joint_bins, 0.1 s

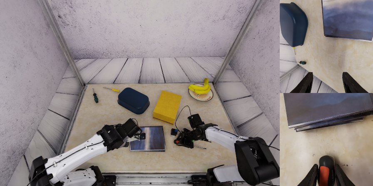R joints 15 81 35 -31 -28 -61, 216 -167 26, 8 50 -86, 98 -19 -2, 30. L joints -52 65 54 -58 -27 43, 211 159 163, 57 2 -82, -82 2 -57, 49. Camera -130 58 880, 66 1 -75, 0 -100 -2

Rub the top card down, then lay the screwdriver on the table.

128 128 128 128 128 128 0 128 128 128 128 128 128 148
